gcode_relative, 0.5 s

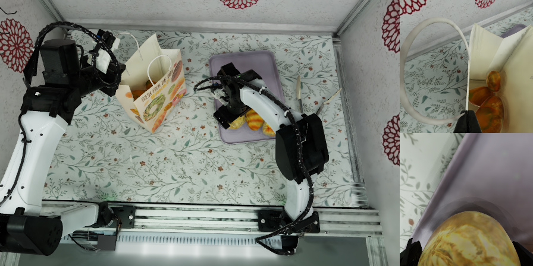R 359 -120 34, -2 -1 -100, 66 -75 -1, 92. L 402 222 275, 69 -41 -60, -52 -85 -2, 2. Camera 35 1 874, 29 0 -96, 2 -100 1

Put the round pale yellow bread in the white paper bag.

T1 G91 G1 X0.3 Y0.1 Z0.5 A0.0 B0.0 C0.0 S92.4
T2 G91 G1 X0.0 Y0.0 Z0.0 A0.0 B0.0 C0.0 S0.0
